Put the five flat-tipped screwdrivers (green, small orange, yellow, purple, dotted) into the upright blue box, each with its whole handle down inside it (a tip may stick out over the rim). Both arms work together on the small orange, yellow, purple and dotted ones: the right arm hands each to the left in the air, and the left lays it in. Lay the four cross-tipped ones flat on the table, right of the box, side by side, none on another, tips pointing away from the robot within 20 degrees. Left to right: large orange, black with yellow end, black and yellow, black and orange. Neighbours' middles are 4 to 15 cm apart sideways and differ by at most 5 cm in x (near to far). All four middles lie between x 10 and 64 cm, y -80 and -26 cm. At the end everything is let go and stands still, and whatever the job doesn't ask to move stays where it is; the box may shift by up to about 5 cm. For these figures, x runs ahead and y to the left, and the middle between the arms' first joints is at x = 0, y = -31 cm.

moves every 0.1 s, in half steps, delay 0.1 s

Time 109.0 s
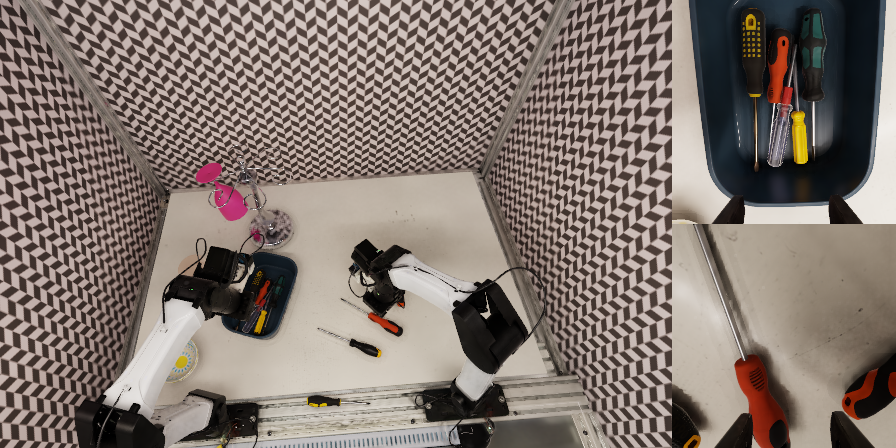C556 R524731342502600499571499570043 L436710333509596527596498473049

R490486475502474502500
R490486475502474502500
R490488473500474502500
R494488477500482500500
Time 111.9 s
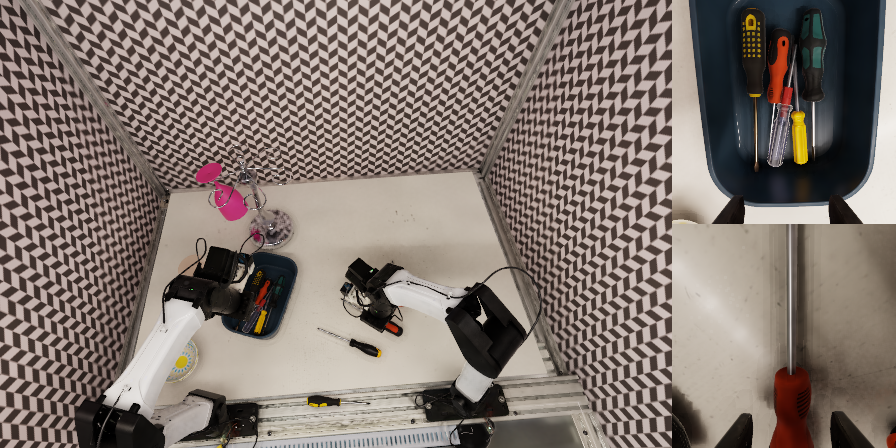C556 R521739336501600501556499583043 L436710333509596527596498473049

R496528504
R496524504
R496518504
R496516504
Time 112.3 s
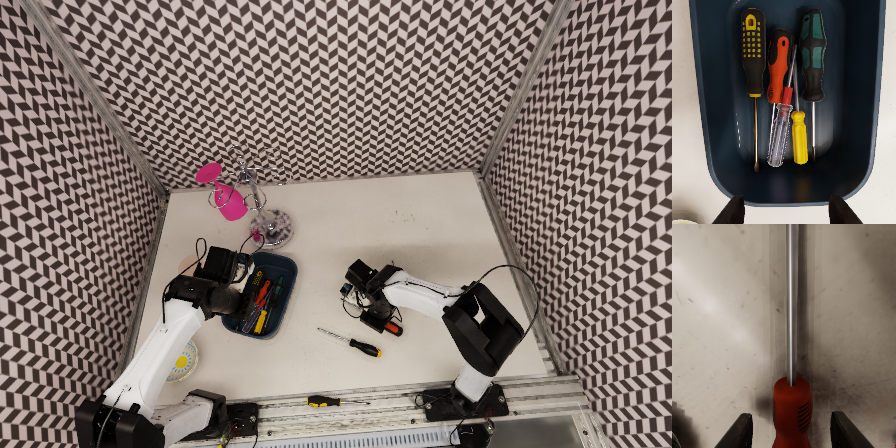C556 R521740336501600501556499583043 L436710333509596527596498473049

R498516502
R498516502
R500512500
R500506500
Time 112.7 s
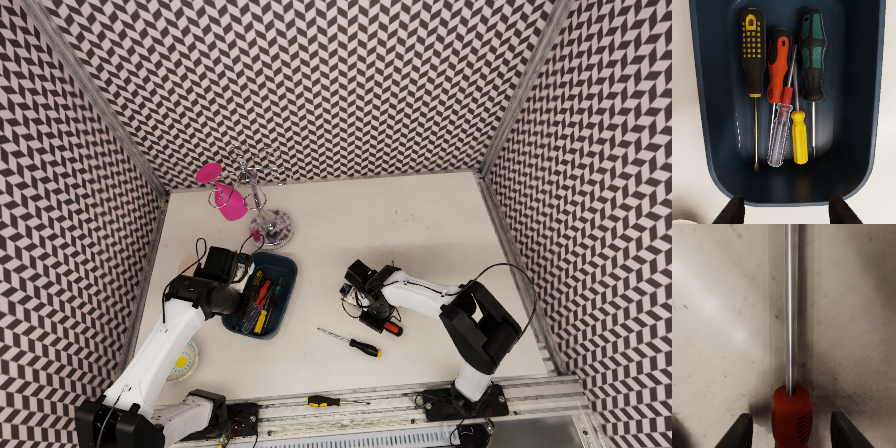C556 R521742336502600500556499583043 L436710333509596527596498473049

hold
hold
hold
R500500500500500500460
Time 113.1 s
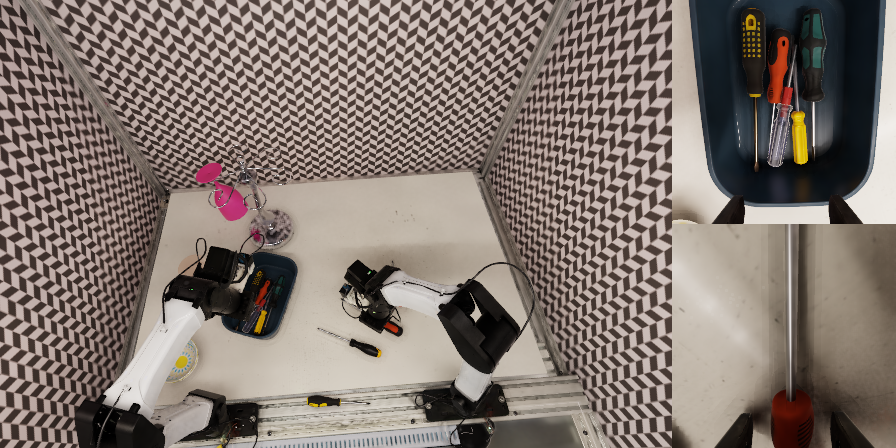C556 R521742336501600500556499583043 L436710333509596527596498473049

R500500500500500500460
R500500500500500500478
R500500500500500500480
R500500500500500500481
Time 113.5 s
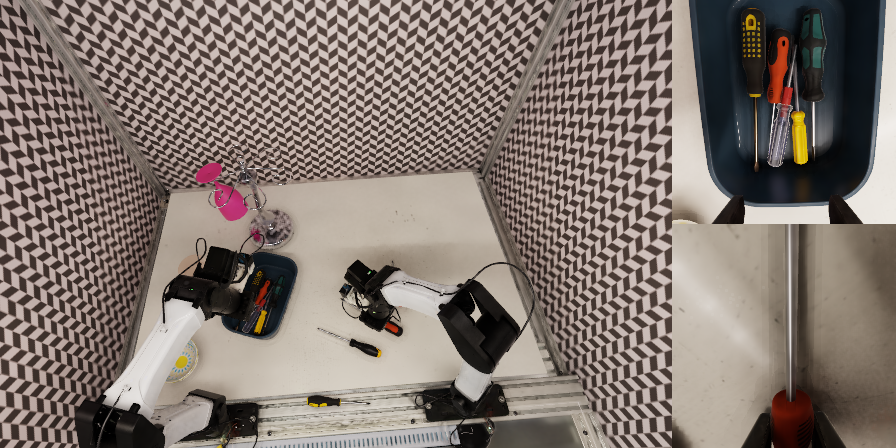C556 R521742336501600500556499583021 L436710333509596527596498473049

R500500500500500500481
R500486500
R500472500
R492450505500506500490
R483430509500512500490
R464428523502526502490
R452438528502540502490
R447458530500550500490
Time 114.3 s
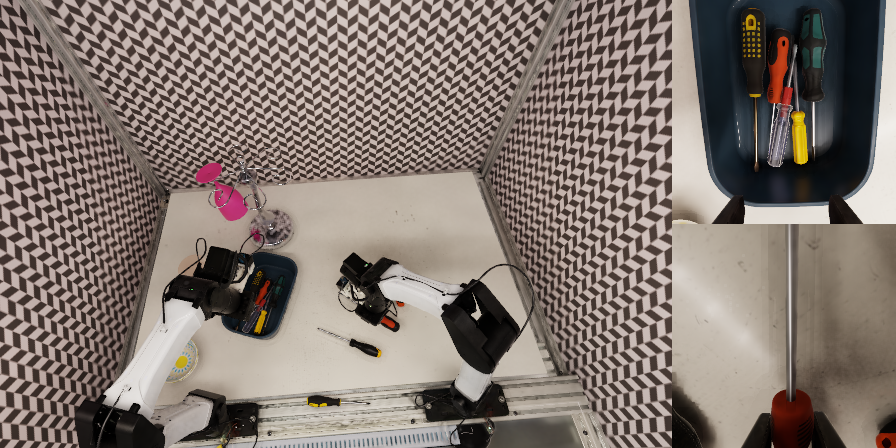C556 R516733340500600501563499578021 L436710333509596527596498473049

R448476528496554498490
R448482528496556498490
R445480532498558500490
R441476533498560500490
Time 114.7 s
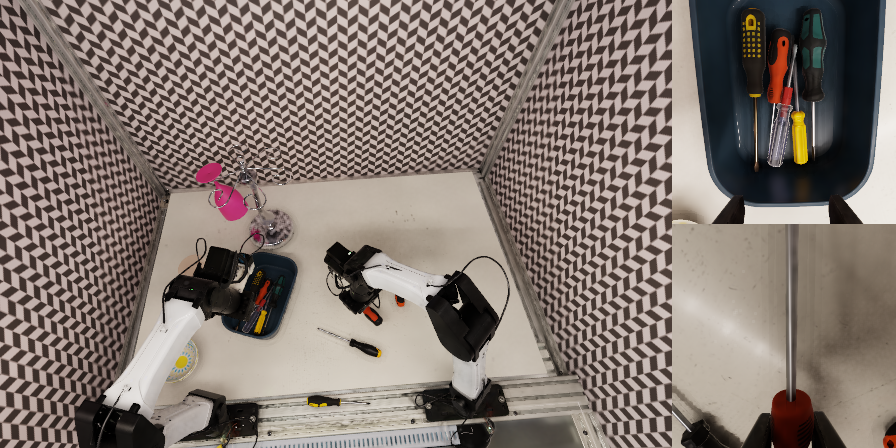C556 R508732345501600500578499563021 L436710333509596527596498473049

R441476533498560500490
R441478531498560500490
R444480528498560500490
R448492526498560500490
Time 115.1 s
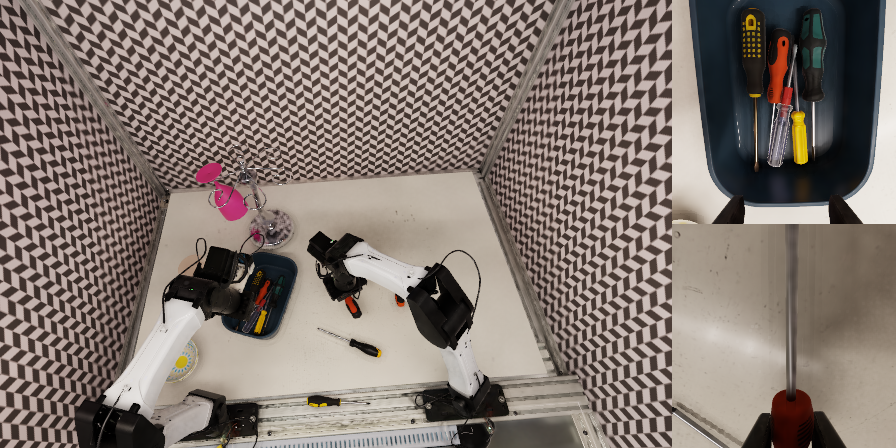C556 R497730352500600500593499537021 L436710333509596527596498473049

R450502526498558500490
R469504514496544498490
R481516507498534498490
R490520501498526500490
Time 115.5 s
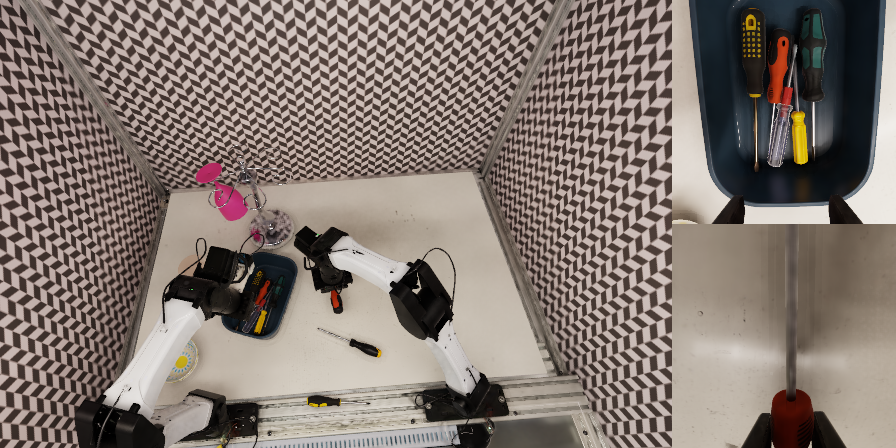C556 R491733356501600500598499517021 L436710333509596527596498473049

R490522503500522500490
R490522505500516500490
R492522503500510500490
R494520502500506502490
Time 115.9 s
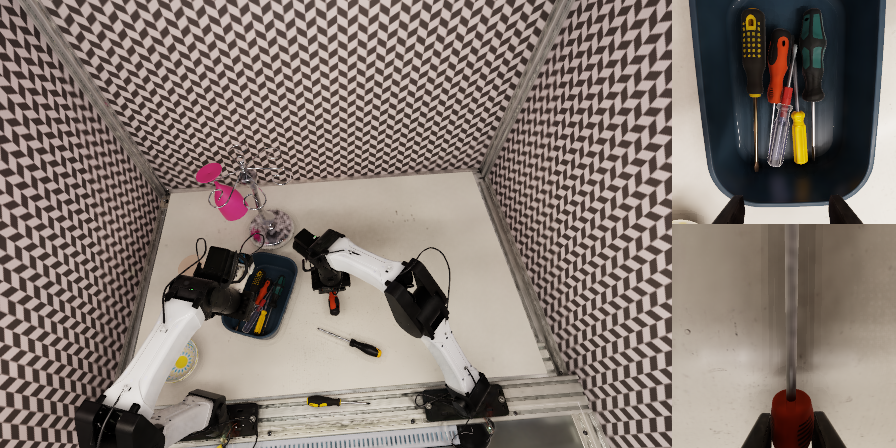C556 R491737356502600499600498508021 L436710333509596527596498473049

R494518502
R496518500
R494514502
R494514502
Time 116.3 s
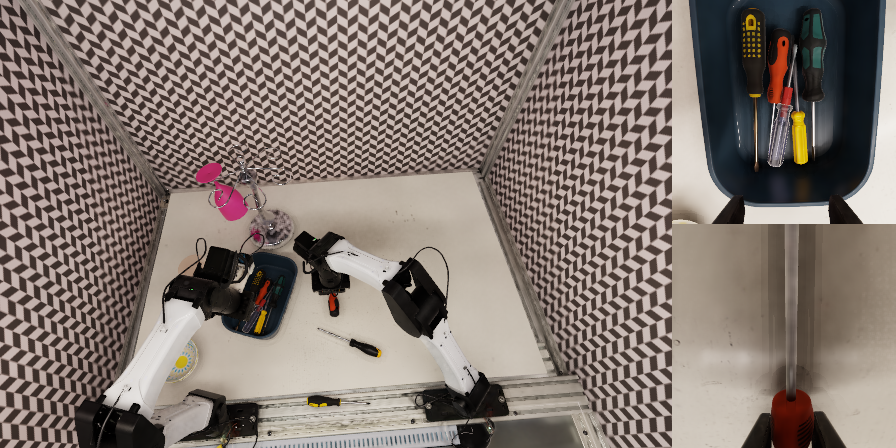C556 R491739356501600499600499507021 L436710333509596527596498473049

R496518502
R496516500
R498512498
R496506500
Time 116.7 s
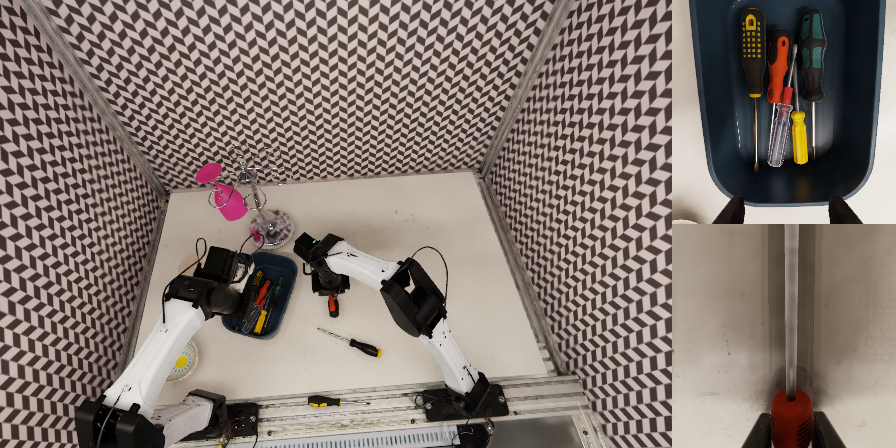C556 R490741356501600499600499507021 L436710333509596527596498473049

hold
hold
hold
R498500500500502500514
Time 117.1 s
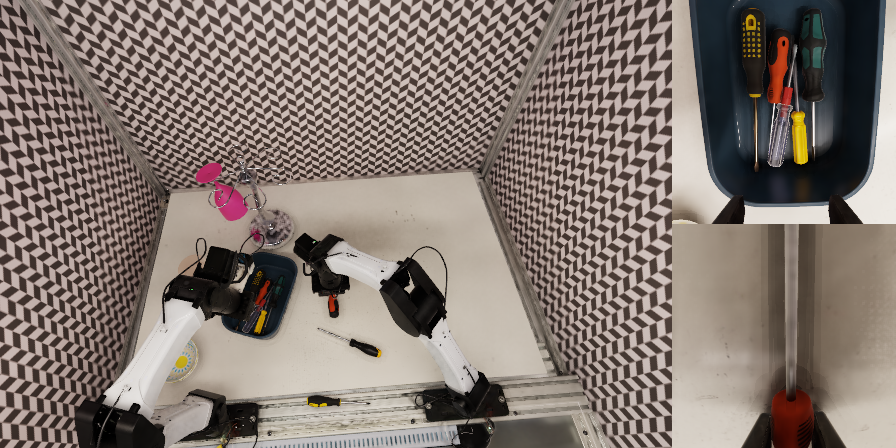C556 R490741356501600499600499507021 L436710333509596527596498473049

R498500500500502500513
R498498500500502500512
hold
hold
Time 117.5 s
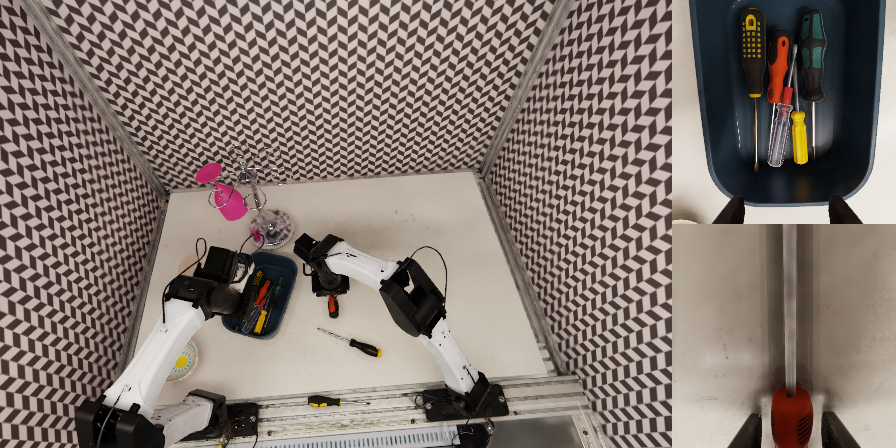C556 R490742356501600499600499505033 L436710333509596527596498473049

hold
R498480500
R500460500
R507444487500490500500
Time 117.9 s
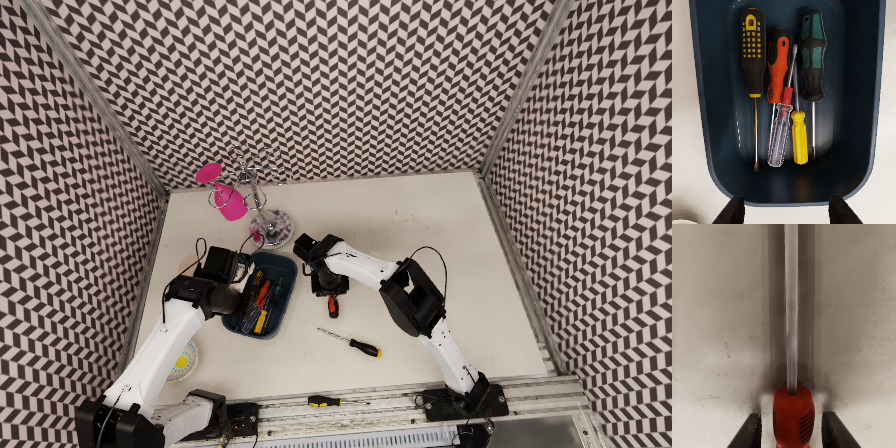C556 R490740356501600499600499505033 L436710333509596527596498473049

R516438471500480500500
R528442452500464500512
R533440442502452502512
R535448439504444502507
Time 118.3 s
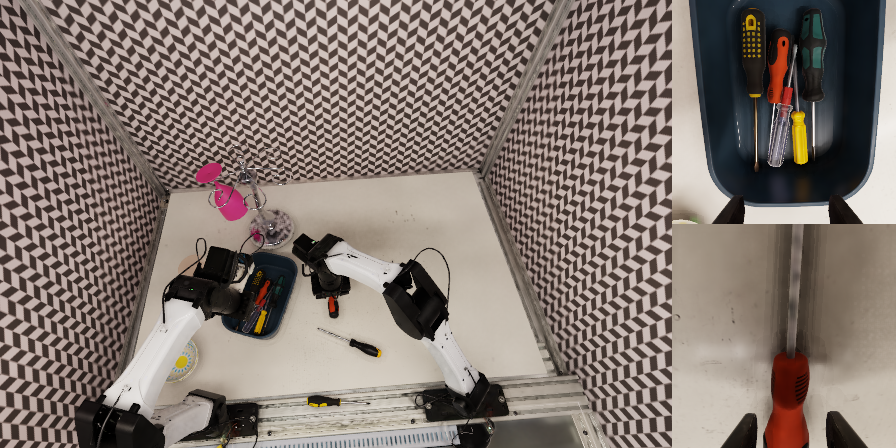C556 R492736350503600498598498517044 L436710333509596527596498473049

R533460440504440504500
R531470442504438504500
R528474446505438506500
R524474448505438508500
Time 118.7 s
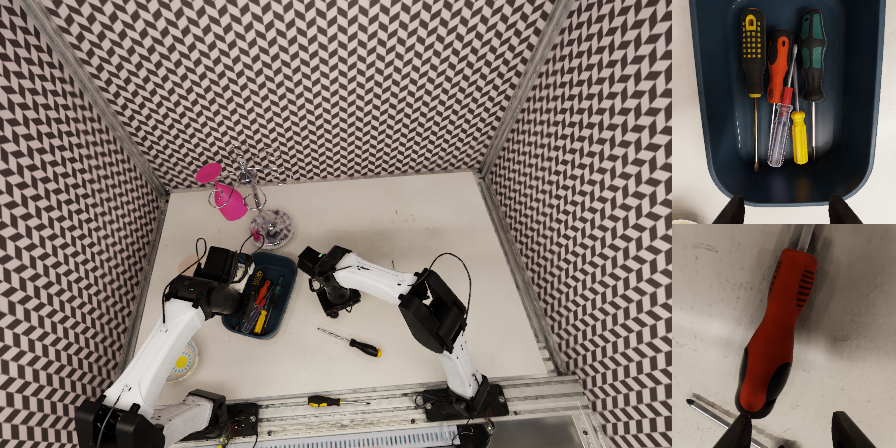C556 R498733340505600497590497544044 L436710333509596527596498473049

R524472450505438508500
R524474450505438508500
R524476450505440508500
R517478465505456506500
